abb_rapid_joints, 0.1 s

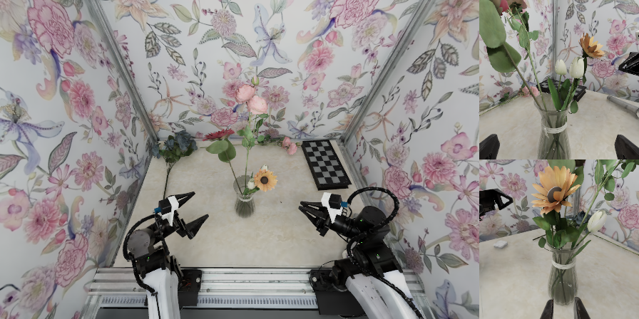R joints 11 21 24 -10 -47 -4, 171 -146 279, 53 84 -7, 85 -53 0, 16. L joints 23 16 10 33 77 -26, 171 199 285, 57 -82 10, -82 -57 1, 95. Camera -128 62 882, 64 0 -77, 0 -100 0
T_ROB_R: MoveAbsJ [11.3,20.7,24.2,-9.9,-47.2,-4.2], vmax, fine, tool0;
T_ROB_R: g_MoveTo 15.9;
T_ROB_L: MoveAbsJ [22.9,16.2,9.5,32.6,76.5,-25.9], vmax, fine, tool0;
T_ROB_L: g_MoveTo 94.6;

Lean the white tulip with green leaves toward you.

T_ROB_R: MoveAbsJ [12.6,23.5,22.9,-2.2,-45.1,0.1], vmax, fine, tool0;
T_ROB_R: g_MoveTo 26.5;
